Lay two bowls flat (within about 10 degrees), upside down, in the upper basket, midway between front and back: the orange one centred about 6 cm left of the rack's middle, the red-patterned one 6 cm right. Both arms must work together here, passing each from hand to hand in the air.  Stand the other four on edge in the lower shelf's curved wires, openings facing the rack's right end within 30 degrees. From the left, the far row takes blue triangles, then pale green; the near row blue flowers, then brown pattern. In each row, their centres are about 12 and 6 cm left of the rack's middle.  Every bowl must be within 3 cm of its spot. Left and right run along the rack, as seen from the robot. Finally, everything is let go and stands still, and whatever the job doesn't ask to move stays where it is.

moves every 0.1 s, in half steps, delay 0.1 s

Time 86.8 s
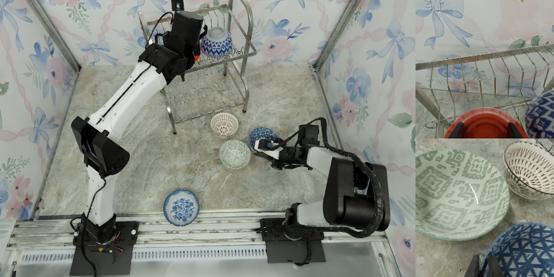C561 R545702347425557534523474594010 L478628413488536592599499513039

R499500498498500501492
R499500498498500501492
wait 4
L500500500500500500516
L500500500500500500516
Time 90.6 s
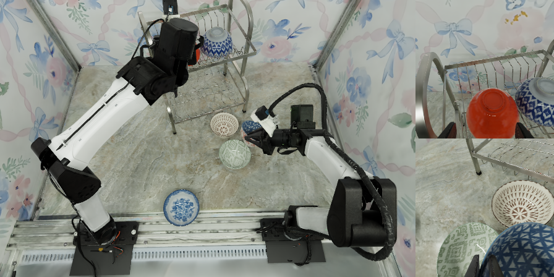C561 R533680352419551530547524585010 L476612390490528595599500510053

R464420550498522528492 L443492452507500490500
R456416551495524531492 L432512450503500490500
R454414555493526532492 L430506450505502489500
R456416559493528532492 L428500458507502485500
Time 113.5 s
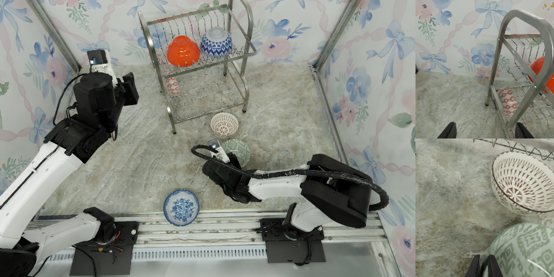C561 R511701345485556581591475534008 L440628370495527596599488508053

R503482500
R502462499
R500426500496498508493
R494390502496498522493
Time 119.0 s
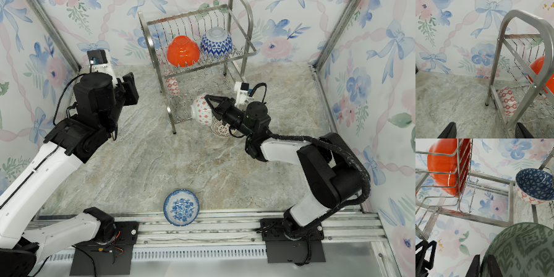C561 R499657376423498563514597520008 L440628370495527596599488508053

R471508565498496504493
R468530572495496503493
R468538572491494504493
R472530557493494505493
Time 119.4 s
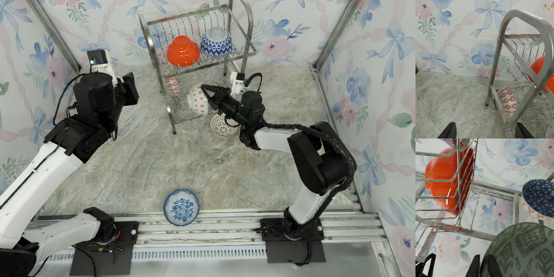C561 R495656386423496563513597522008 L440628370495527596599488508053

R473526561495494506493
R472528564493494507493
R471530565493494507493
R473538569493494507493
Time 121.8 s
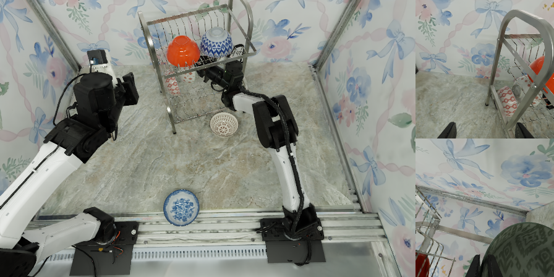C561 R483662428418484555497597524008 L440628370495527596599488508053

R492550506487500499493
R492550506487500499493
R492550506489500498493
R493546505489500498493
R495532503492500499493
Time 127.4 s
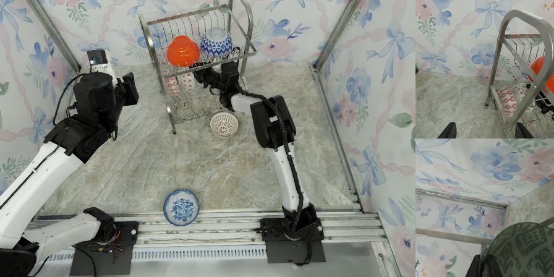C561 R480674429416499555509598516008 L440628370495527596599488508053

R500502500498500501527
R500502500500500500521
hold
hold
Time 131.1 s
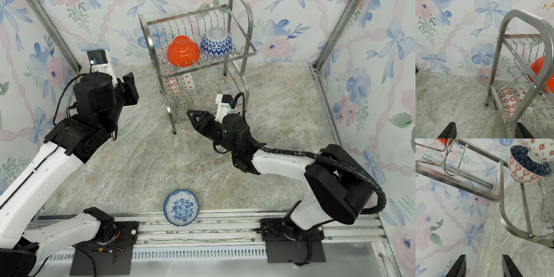C561 R485663361426516566540588523034 L440628370495527596599488508053

R496546432503510453500
R502548444503510456500
R502550444503512453500
R504548443506512449500
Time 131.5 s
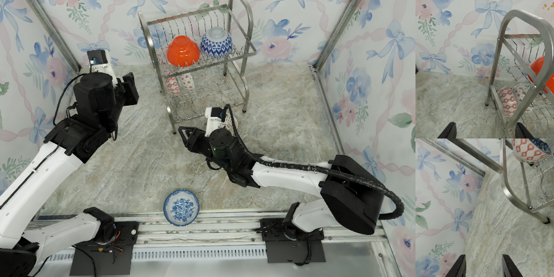C561 R481665348429527565554580527034 L440628370495527596599488508053

R505536452506512457500
R501524450507510455500
R503518449510512456500
R504514458509512461500
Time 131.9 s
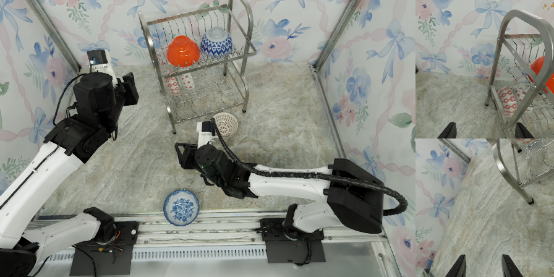C561 R478671337436539566569567528034 L440628370495527596599488508053

R503522449511510457500
R507532448511512450500
R508532460510512456500
R507538448511510453500
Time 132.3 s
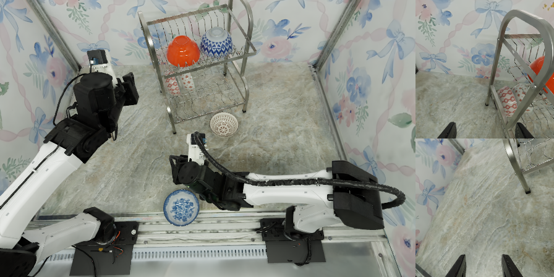C561 R475671326442545568579553532034 L440628370495527596599488508053

R512542447511512450500
R513536459510514456500
R513536449512510455500
R519538447515512452500
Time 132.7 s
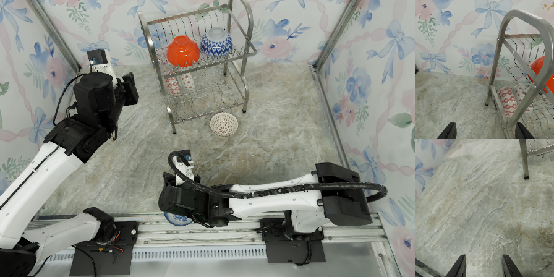C561 R472675315450553569586537535034 L440628370495527596599488508053

R520532459514512458500
R518534450516510454500
R524534451518510453500
R522526462519510457500
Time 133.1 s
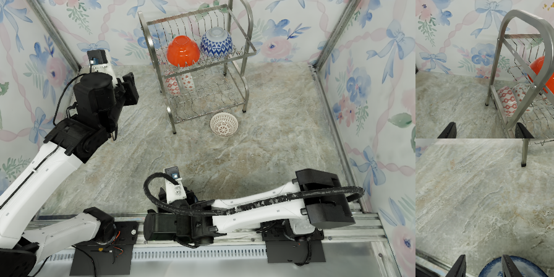C561 R470679304460558570591520536034 L440628370495527596599488508053

R526528454520506456500
R531526461520508456500
R525522463521506458500
R526516479520506466500
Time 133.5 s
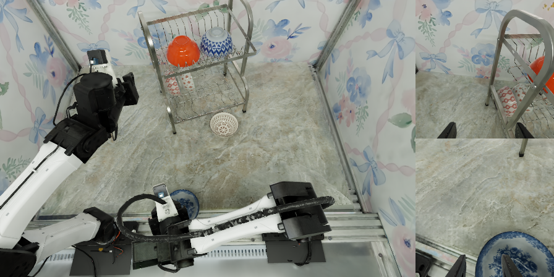C561 R468683294469562572593504537034 L440628370495527596599488508053

R531512488519506469500
R530508493521506470500
R523506491520504473500
R523508488520502473500
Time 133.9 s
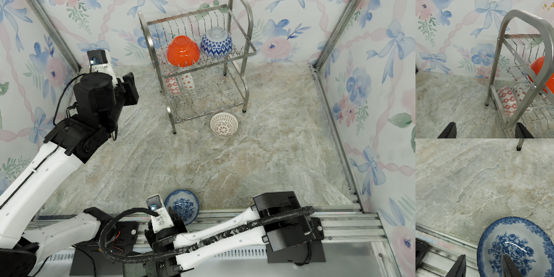C561 R468685289476562574593494536034 L440628370495527596599488508053

R524506493520502476500
R522502496519502479500
R519502499519500479500
R518502497519500479500
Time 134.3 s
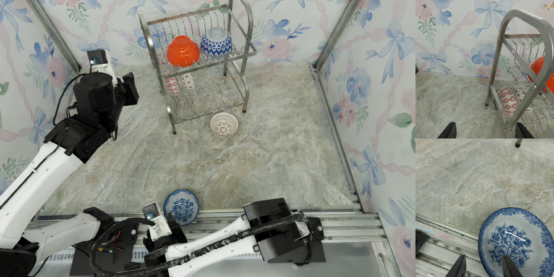C561 R469686285479562575592487536034 L440628370495527596599488508053

R516502498518500480500
R518500504517500483500
R520498510516500484500
R518498512517500486500
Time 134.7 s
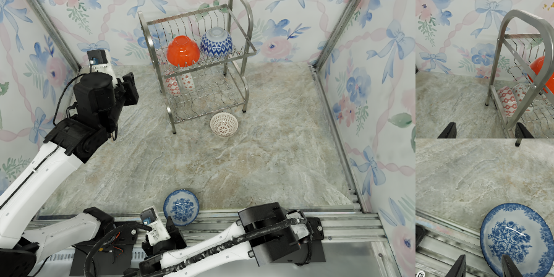C561 R469687283481562576592483536034 L440628370496527596599488508053

R517498513515500487500
R515498511516500488500
R514498510515500490500
R510496507510500493500
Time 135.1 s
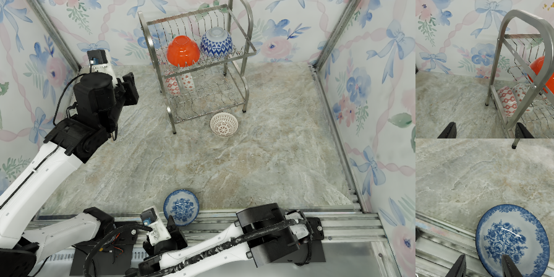C561 R470687284483560578591480535034 L440628370496527596599488508053

R506496505507500495500
R503496505
hold
hold
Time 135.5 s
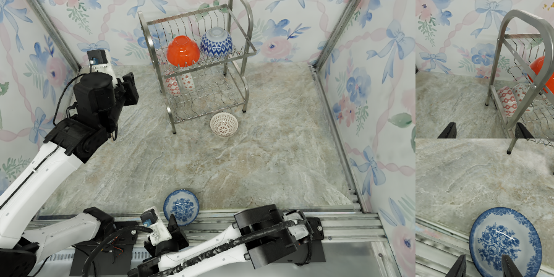C561 R471687285485557581591476535034 L440628370496527596599488508053

hold
hold
R489518523
R479532542
R474544553
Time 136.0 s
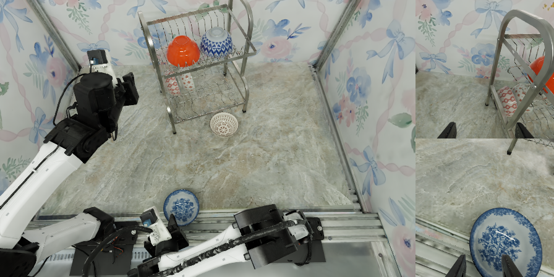C561 R470687285484557580591476535034 L440628370496527596599488508053

R475542555
R477544534
R480542517
R484542509
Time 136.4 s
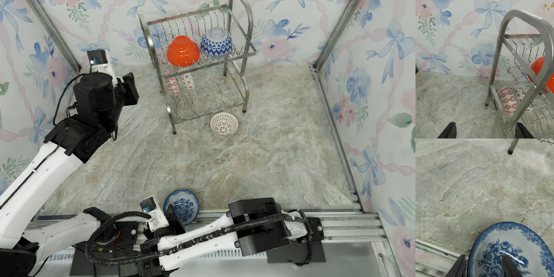C561 R468693293486557581591476533034 L440628370496527596599488508053

R489538508
R491528509
R493524510
R495522511
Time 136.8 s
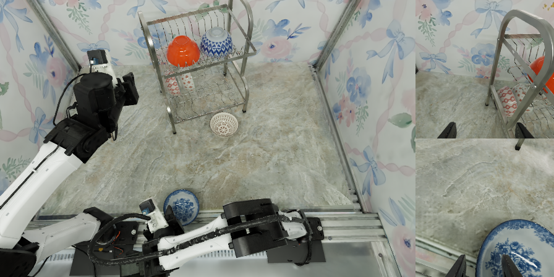C561 R466697294485558580591476535034 L440628370496527596599488508053

R497524512
R499528513
R498524511
R498520511
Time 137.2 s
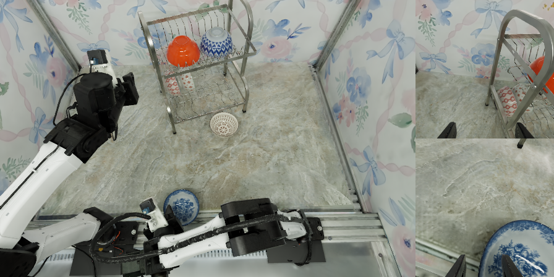C561 R466699294484558580591476535034 L440628370496527596599488508053

R499514508
R500510507
R502510506
R502508506
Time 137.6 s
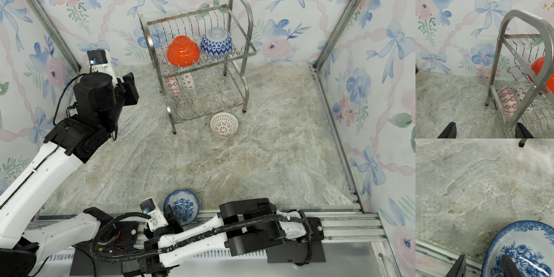C561 R465700295484558580591477535034 L440628370496527596599488508053

R502506506
R501504504
hold
hold
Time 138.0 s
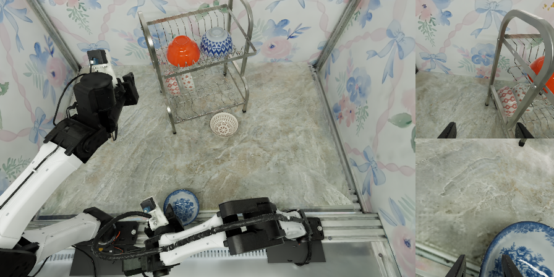C561 R466701296484558580591476535034 L440628370496527596599488508053

hold
hold
R500500500502502499466
R500500500502502499466
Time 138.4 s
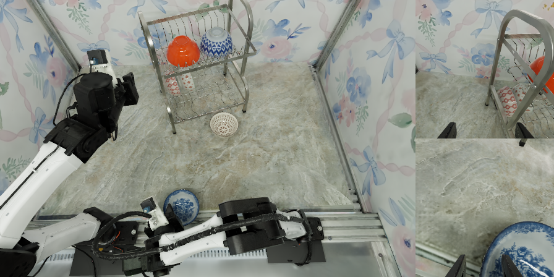C561 R466702296484558580590476535024 L440628370496527596599488508053

R500498500502500499487
R499500498500500500493
R499500498498500501493
R499500498498500501493
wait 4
R500466500
R501432504496502505493
R504406527490504517493
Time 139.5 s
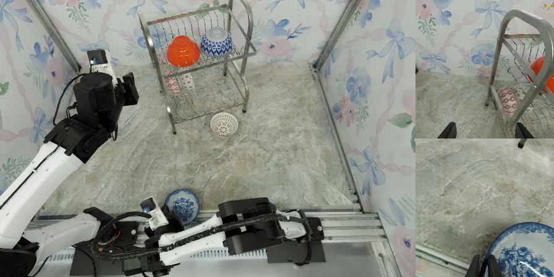C561 R466701296485557581590475535008 L440628370496527596599488508053

R509382550486506532493
R516378570483508544493
R513392577482508550493
R507418571482504550493
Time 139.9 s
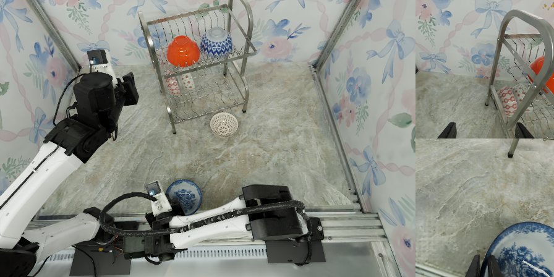C561 R469689304482560578595489531008 L440628370496527596599488508053

R499438564480500551493
R495442562480500554493
R491434563480498558493
R488428565481498563493
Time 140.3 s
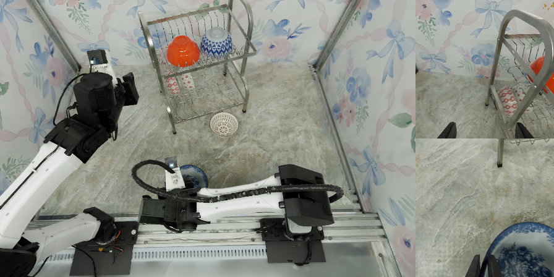C561 R474683316475564573596510524008 L440628370496527596599488508053

R486426567483498566493
R486426567484496568493
R482424564486496569493
R482420564486494569493
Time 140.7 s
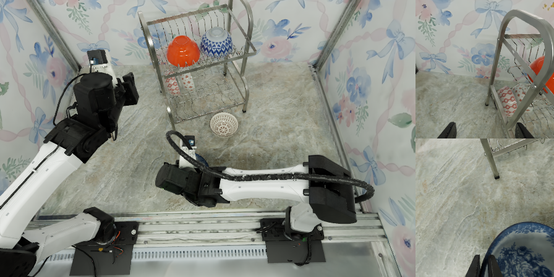C561 R478680329465564568593534516008 L440628370496527596599488508053

R482414564488492573493
R482410564491492573493
R484408563492492575493
R483402562493492576493
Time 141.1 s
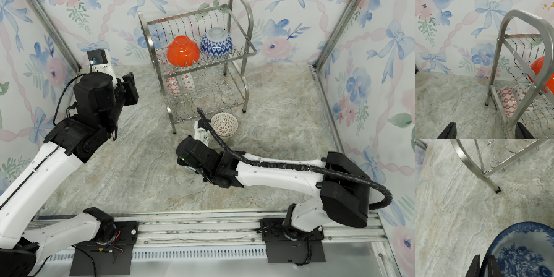C561 R482678341454562563583555507008 L440628370496527596599488508053

R484398563495492580493
R487392564497492581493
R487388564499492582493
R488384563501490580493
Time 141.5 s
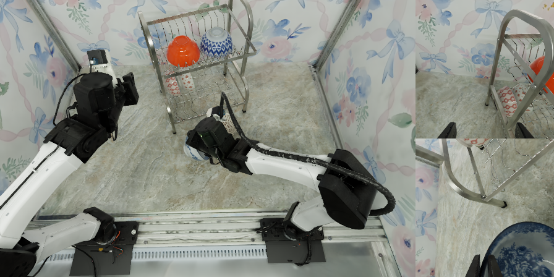C561 R486676354443555560567574496008 L440628370496527596599488508053

R488382563504490581493
R489390560503490576493
R487402554506488570493
R485410540507488561493
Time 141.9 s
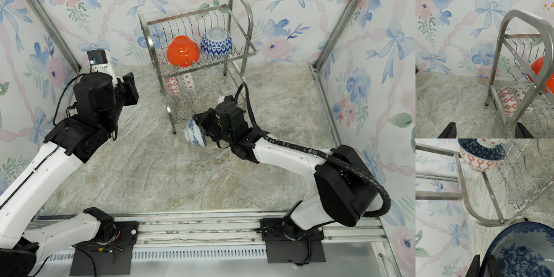C561 R490670366433542561544589487008 L440628370496527596599488508053

R480412520512486548493
R482410513516486543493
R485410513516488540493
R490414520518490539493
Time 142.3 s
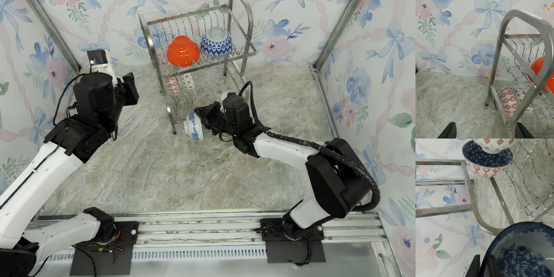C561 R490669371427535559530594482008 L440628370496527596599488508053

R491418519517492534493
R489416515519490533493
R487414512520490532493
R488412514520490532493
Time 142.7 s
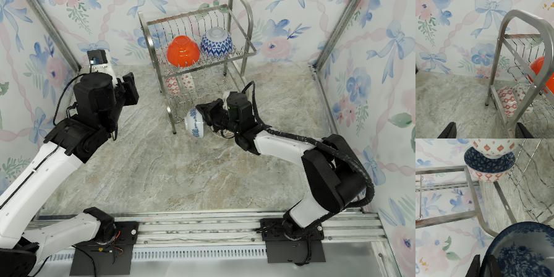C561 R491669374426532559523595478008 L440628370496527596599488508053

R489410515520490532493
R488410511524490530493
R486408505526490526493
R483408500526490523493
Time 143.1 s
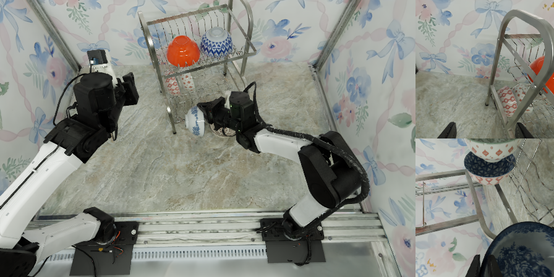C561 R492670377424529559518595476008 L440628370496527596599488508053

R483408500526490523493
R484410499527492520493
R484412499527492520493
R486416500526492519493
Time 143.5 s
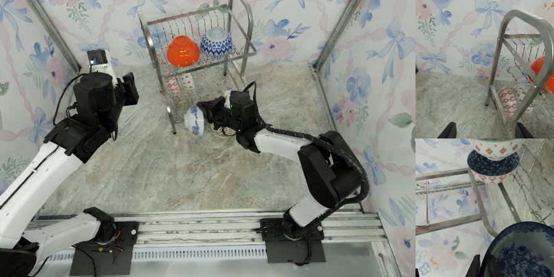C561 R492668377423527558517596477008 L440628370496527596599488508053

R488422501523494518493
R494434502519496513493
R498452501514498510493
R500468500509500506494
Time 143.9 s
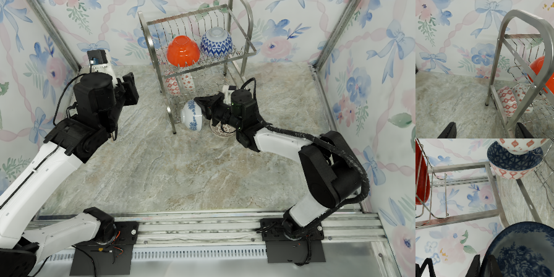C561 R490661377420518557511598484008 L440628370496527596599488508053

R503484500505502504493
R504496502
R504504502
R503508500
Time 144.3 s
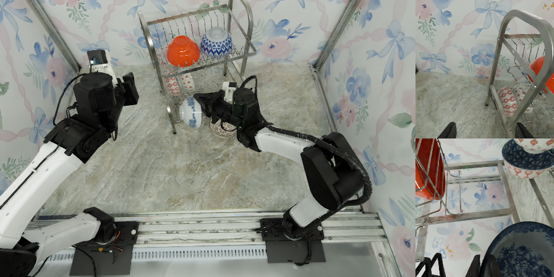C561 R489657377419514557509599488008 L440628370496527596599488508053

R503508500
R503508500
R503508500
R503508500
R502508499
R502508499
R502506499
R502508499
R502508499
R493506527497496502494
R484502556493494505494
R478500575493492507494
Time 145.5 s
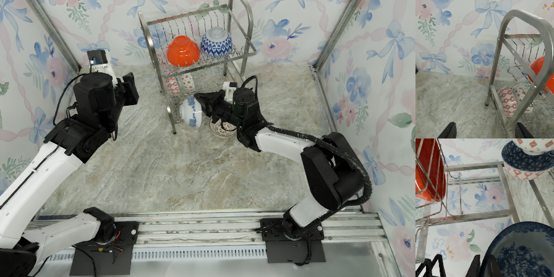C561 R490657378420513558508599488008 L440628370496527596599488508053

R466514583493488510494
R460534575490486514494
R456544566492484516494
R455546561489482515494
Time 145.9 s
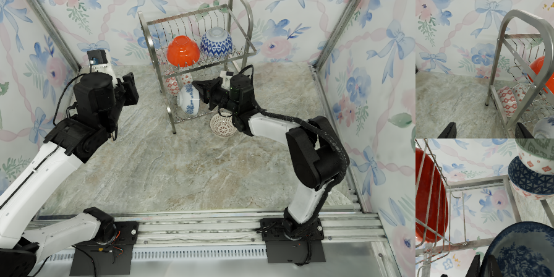C561 R487659392418511556503599485008 L440628370496527596599488508053

R459536556490480514494
R466520549492480513494
R473524534487482507494
R477534519482482503494
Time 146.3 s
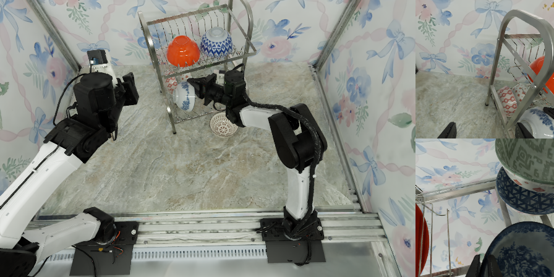C561 R482665401414509551498598479008 L440628370496527596599488508053

R478542511479482498494
R481554504474484494494
R485560503469484490494
R488556501474488491494
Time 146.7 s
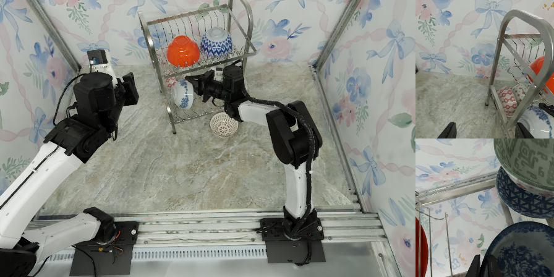C561 R480665403411511545498596474008 L440628370496527596599488508053

R487550499480490492494
R482548496485492493494
R477546495488494497494
R474542494490494497494
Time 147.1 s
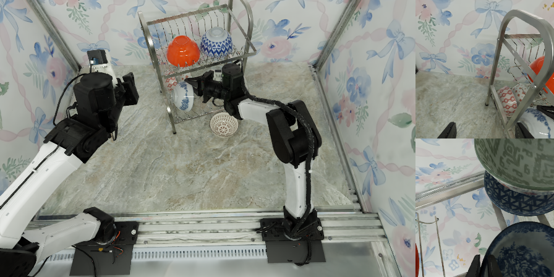C561 R479668403411515542501595468008 L440628370496527596599488508053

R475540496490494497494
R476534497493494497494
R480532500493496497494
R484530502493496497494
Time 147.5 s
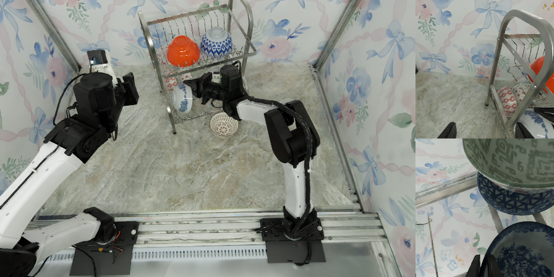C561 R478670402410516541502594466008 L440628370496527596599488508053

R484528502493496497494
R484528502494496499494
R484528502493496497494
R487528499493498497494
R493518497
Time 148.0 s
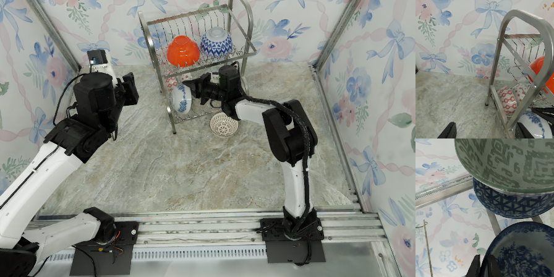C561 R477672402410517541502594465008 L440628370496527596599488508053

R496506498
hold
hold
hold
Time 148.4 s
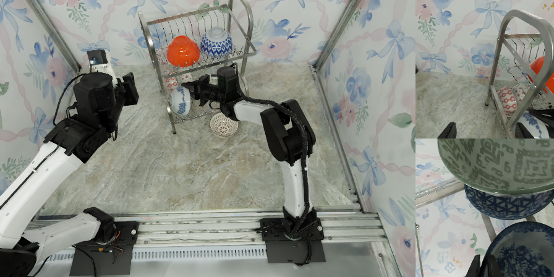C561 R476673402410518540503593464008 L440628370496527596599488508053

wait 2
R500504500
R499510498499498498494
R499516498499496496494
R499524498498496494494
R499528498498496494494
R499530498498494494494
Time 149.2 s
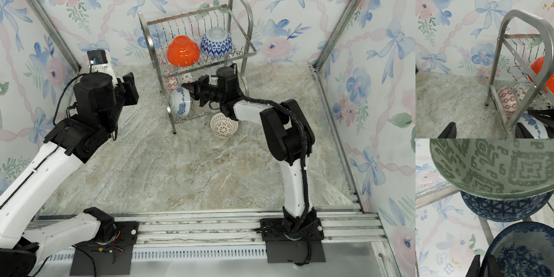C561 R476675402410520539504592462008 L440628370496527596599488508053

R499526498499494496494
R500516497502496496494
R499506496507496495494
R498498494516500488494
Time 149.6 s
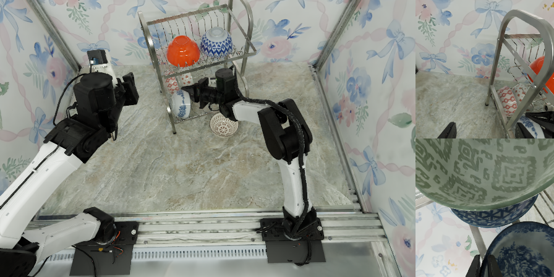C561 R476679402410522538506592460008 L440628370496527596599488508053

R497496490526502484494
R497494490530504481494
R498490487529504479494
R500492486530506476494
